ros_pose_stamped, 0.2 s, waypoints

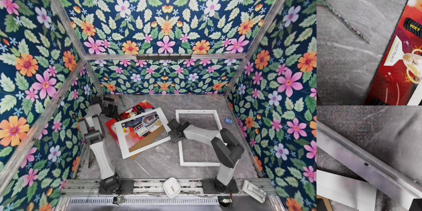R 298 -32 19, 36 4 -93, -83 -44 -34, 36. L 492 404 20, 48 -44 -76, -42 -88 24, 49. Camera -103 47 903, 63 1 -78, 0 -100 -1
right_pose: {position: {x: 0.2977, y: -0.0318, z: 0.0195}, orientation: {x: -0.836, y: 0.517, z: -0.144, w: 0.115}}
right_gripper: {position: 0.0359}
left_pose: {position: {x: 0.4920, y: 0.4042, z: 0.0198}, orientation: {x: 0.923, y: -0.167, z: 0.294, w: 0.185}}
left_gripper: {position: 0.0490}

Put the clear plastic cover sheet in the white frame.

right_pose: {position: {x: 0.3143, y: -0.0293, z: 0.0149}, orientation: {x: -0.844, y: 0.500, z: -0.159, w: 0.109}}
right_gripper: {position: 0.0364}
left_pose: {position: {x: 0.4814, y: 0.4017, z: 0.0166}, orientation: {x: 0.925, y: -0.167, z: 0.288, w: 0.185}}
left_gripper: {position: 0.0502}
